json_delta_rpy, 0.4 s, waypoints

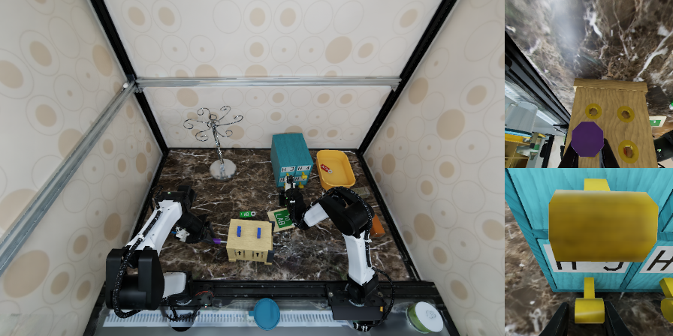R 449 -99 30, 92 9 -39, 10 -100 1, 31. L 161 217 119, -13 -51 -85, 99 -9 -10, 17. Camera -137 68 883, 65 0 -76, 0 -100 1

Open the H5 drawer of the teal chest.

{"right": {"position": {"x": 0.0, "y": 0.0, "z": 1.0}, "rotation": {"roll": 0.0, "pitch": 0.1, "yaw": -0.1}, "grip": 0.21}, "left": {"position": {"x": -0.1, "y": 0.1, "z": -0.2}, "grip": 0.00}}
